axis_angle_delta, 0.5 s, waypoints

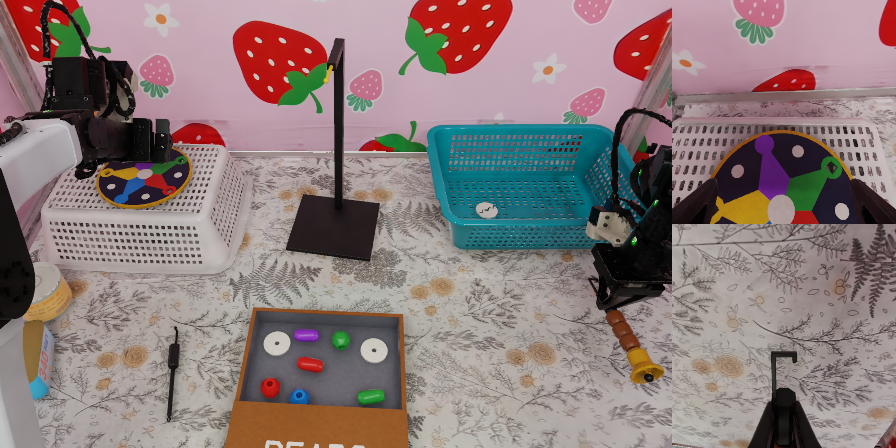R 325 -387 86, -2 10 -100, 6 -99 -10, 14. L 583 331 171, 77 -3 -64, -5 -100 0, 94. Camera -119 0 714, 69 1 -73, 1 -100 0

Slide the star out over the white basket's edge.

right position: 0.6 18.3 4.1; rotation: 0.90 -0.01 -0.44 38.8; gripper: 0.0
left position: 0.0 0.0 0.0; rotation: 0.12 -0.98 0.15 0.1; gripper: 9.5
